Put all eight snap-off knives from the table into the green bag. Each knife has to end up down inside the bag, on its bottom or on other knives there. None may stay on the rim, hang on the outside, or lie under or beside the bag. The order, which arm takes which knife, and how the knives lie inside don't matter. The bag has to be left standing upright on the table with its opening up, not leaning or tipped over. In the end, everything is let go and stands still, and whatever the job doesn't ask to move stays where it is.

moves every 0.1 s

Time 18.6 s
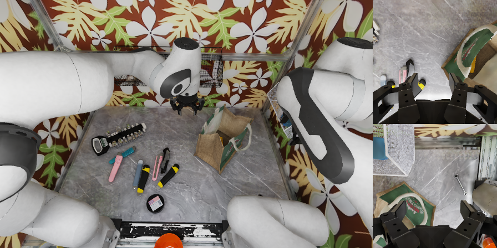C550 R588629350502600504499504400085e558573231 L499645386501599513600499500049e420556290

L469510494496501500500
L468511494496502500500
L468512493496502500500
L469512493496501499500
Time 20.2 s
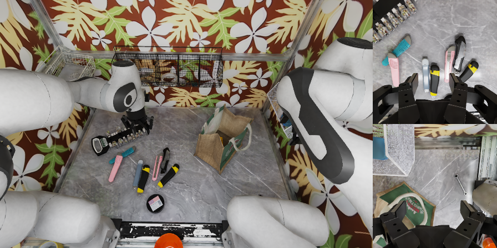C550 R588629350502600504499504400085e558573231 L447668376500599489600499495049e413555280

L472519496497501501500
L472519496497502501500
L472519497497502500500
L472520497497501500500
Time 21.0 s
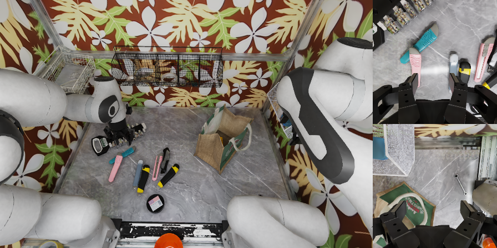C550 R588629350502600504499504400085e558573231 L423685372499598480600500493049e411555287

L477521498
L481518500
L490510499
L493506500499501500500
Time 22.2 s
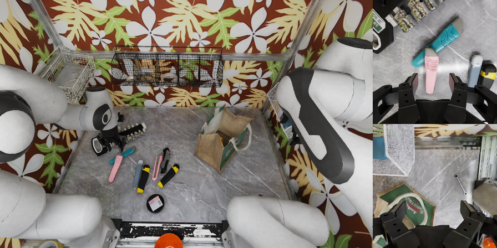C550 R588629350502600504499504400085e558573231 L412696370499598478600499492049e409555296

L496507501
L496508500
L497506500
L499503501
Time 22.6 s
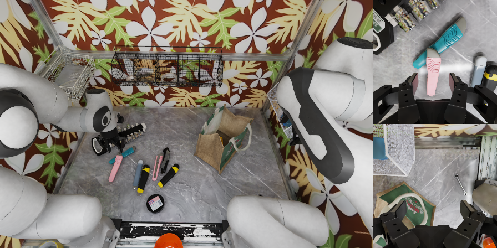C550 R588629350502600504499504400085e558573231 L411698370499598478600499492049e409556298

hold
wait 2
L499509502
L500517502
L500520501
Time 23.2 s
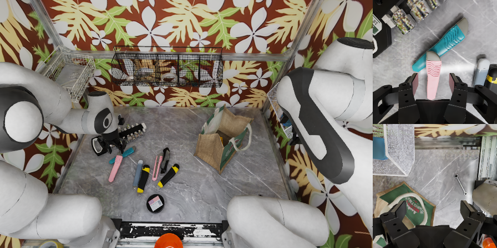C550 R588629350502600504499504400085e558573231 L411703370499597478600499492049e409557302

L500516501
L499511501
L499511501
L500512501
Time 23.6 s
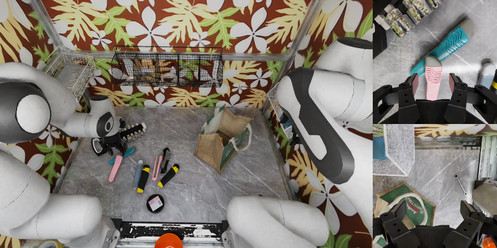C550 R588629350502600504499504400085e558573231 L410708370499598478600499492049e409558307

L500511501
L500507501
L500505501
L500506501
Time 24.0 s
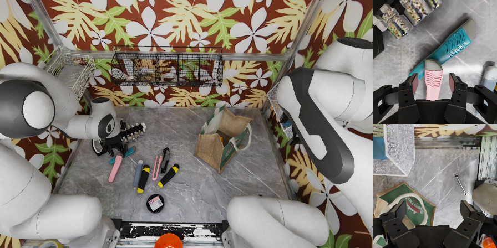C550 R588629350502600504499504400085e558573231 L411711370499598478600499492049e409559310

L500508500
L500508501
L500506501
L499507501
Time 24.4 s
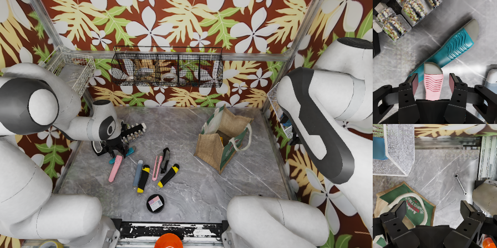C550 R588629350502600504499504400085e558573231 L411714370499598478600499492049e409560313

L499505500
L500502501
hold
hold
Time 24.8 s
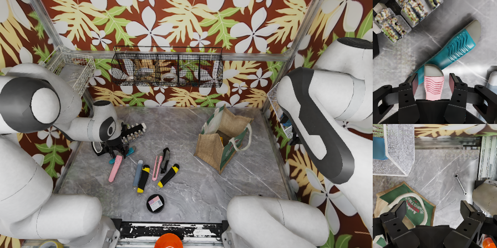C550 R588629350502600504499504400085e558573231 L410715371499598478600499492049e409561314

hold
hold
L500500500500500501460
L500500500500500501460
L500500500500500500460
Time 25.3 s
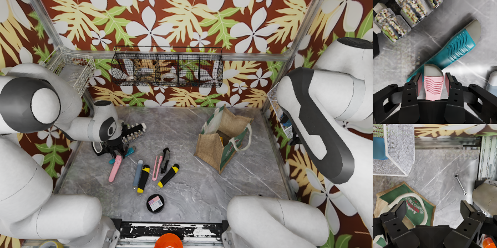C550 R588629350502600504499504400085e558573231 L411715371498598478600500492034e409561314

L500500500500500500463
L500500500500500500469
L499500500500500500469
L499500500500500500469
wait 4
L500489500
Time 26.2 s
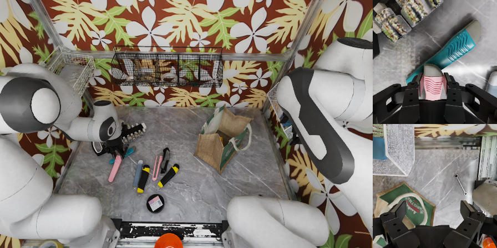C550 R588629350502600504499504400085e558573231 L410714371498598478600500492031e409560312

L501478500
L506459500
L512450500501500500490
L522447501502500499490
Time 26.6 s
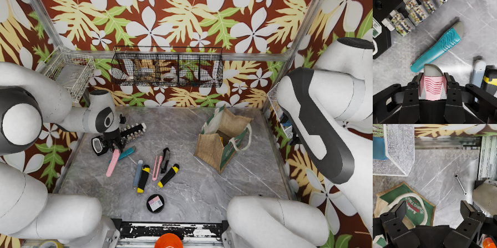C550 R588629350502600504499504400085e558573231 L413697371498598480600500491031e410556298

L528449502502500499490
L534454504503500500490
L537456505503500500490
L542460505503500500490
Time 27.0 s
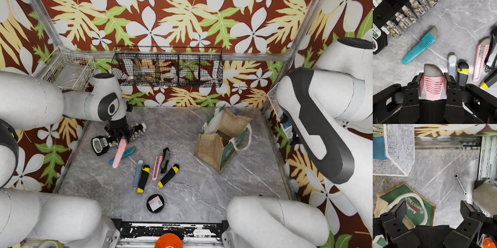C550 R588629350502600504499504400085e558573231 L427678373498599484600500491031e411554282

L543462506503499500490
L545465507504499500490
L545468506504500499490
L539475505503500499490
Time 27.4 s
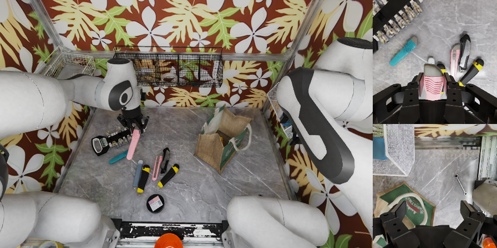C550 R588629350502600504499504400085e558573231 L446663376499600491600501491031e412555277

L533480504502500500490
L530484504502499500490
L532484505503499500490
L533484504
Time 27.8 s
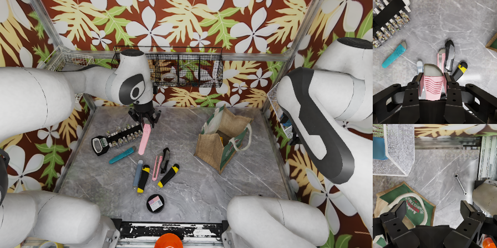C550 R588629350502600504499504400085e558573231 L459656378499600495600501492031e414555277

L532485504502500500490
L532486506503500500490
L533487506503500500490
L533488505503500500490
